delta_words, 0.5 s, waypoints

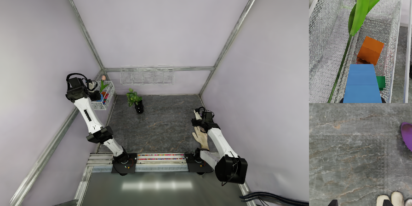R 369 761 408, -6 78 63, 99 0 10, 49. L -440 506 478, -15 74 65, 97 -1 23, 31. Camera 900, 0 78 63, 100 0 0

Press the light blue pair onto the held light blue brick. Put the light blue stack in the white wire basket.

R right 0 tipaway 0 open 2 L right 1 down 1 near 2 tipaway 0 close 14
